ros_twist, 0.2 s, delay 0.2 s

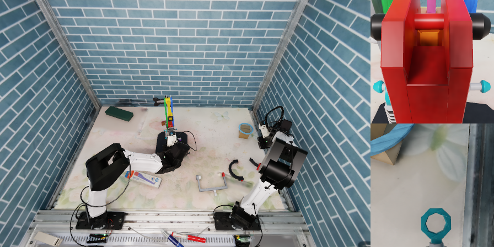R 383 -508 79, 51 -4 -86, 11 -99 11, 12. L 374 4 130, 95 15 -26, 15 -99 0, 22. Camera -151 -63 861, 65 -1 -76, 0 -100 1

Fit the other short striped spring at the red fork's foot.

right_twist: {linear: {x: 0.006, y: 0.052, z: 0.036}, angular: {x: 0.34, y: 0.03, z: -0.21}}
right_gripper: {position: 0.000}
left_twist: {linear: {x: 0.000, y: 0.005, z: -0.006}, angular: {x: 0.04, y: 0.00, z: 0.00}}
left_gripper: {position: 0.035}
